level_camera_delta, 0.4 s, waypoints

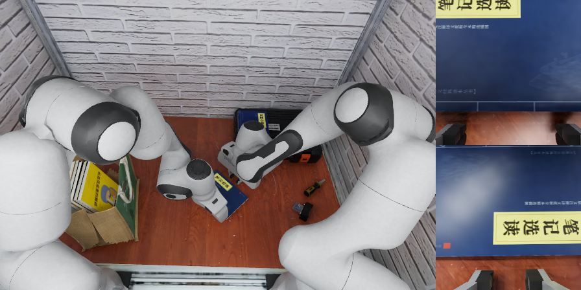R 95 870 531, -15 98 -15, -71 0 71, 26. L -21 873 411, 7 99 7, 70 0 -71, 77. Camera 891, 2 78 63, 100 -3 0

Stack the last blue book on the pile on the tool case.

R500500500500500500499 L499498500500500500501
